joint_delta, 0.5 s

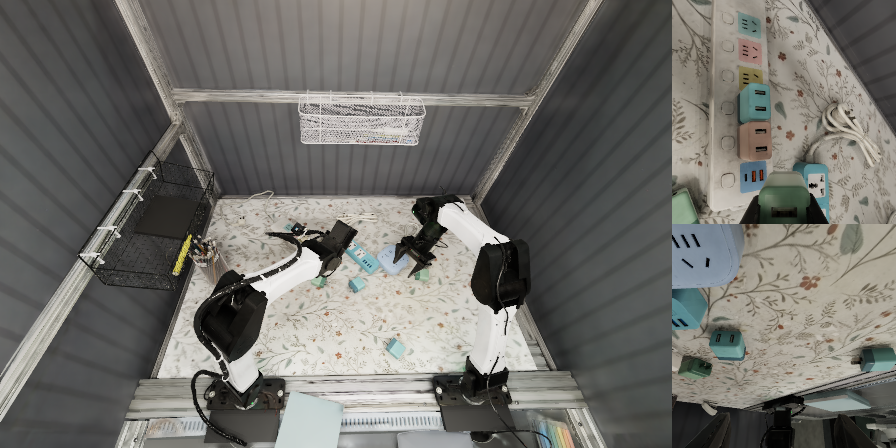R joints 12 118 100 -85 -29 63, 322 -152 131, -30 44 -85, -81 -59 -2, 62. L joints -39 100 73 -28 -35 -82, 397 106 156, 73 15 -67, 59 -63 50, 25. Camera -112 80 887, 63 -2 -78, -2 -100 1

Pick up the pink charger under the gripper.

R410455437525600407501 L598625700351534589475
